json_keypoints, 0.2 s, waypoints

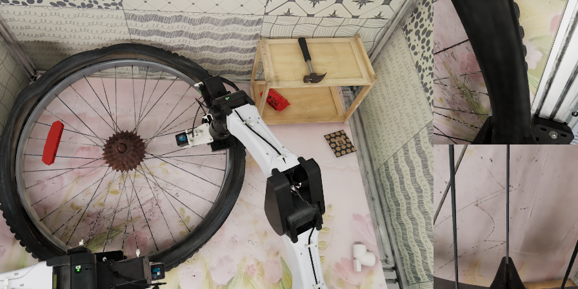R 443 -69 93, 18 15 -97, 93 29 22, 3. L 82 142 97, 22 0 -98, -97 -12 -22, 29. Camera 5 -56 881, 48 -3 -88, 2 -100 4
{"right": {"points": [421.4, -87.4, 209.6, 432.6, -72.6, 90.5, 454.0, -66.0, 95.5]}, "left": {"points": [55.7, 141.9, 214.3, 58.4, 139.1, 91.9, 106.0, 145.2, 102.7]}}

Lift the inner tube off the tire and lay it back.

{"right": {"points": [420.8, -87.2, 210.0, 433.2, -72.2, 91.2, 451.8, -66.4, 95.5]}, "left": {"points": [54.2, 144.3, 228.9, 62.6, 138.3, 107.5, 103.9, 144.0, 117.7]}}
